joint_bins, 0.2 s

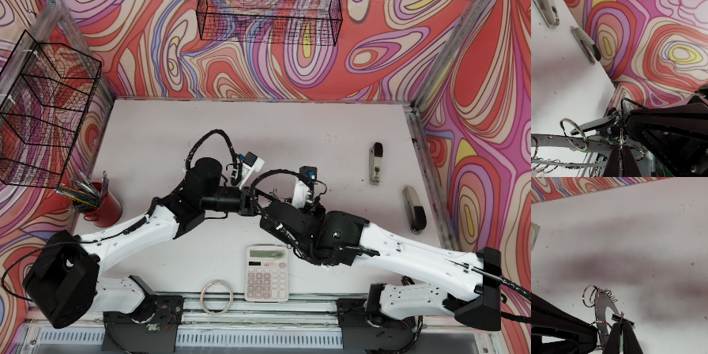R joints 70 72 66 -50 43 61, 211 -70 239, 77 13 -62, 1 -98 -20, 2. L joints -39 78 43 17 47 -48, 211 -33 226, 3 -98 -22, -46 -20 86, 2. Camera -123 -5 932, 50 0 -87, 1 -100 1

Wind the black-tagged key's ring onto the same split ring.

128 128 126 132 126 127 0 128 128 129 125 128 137 0
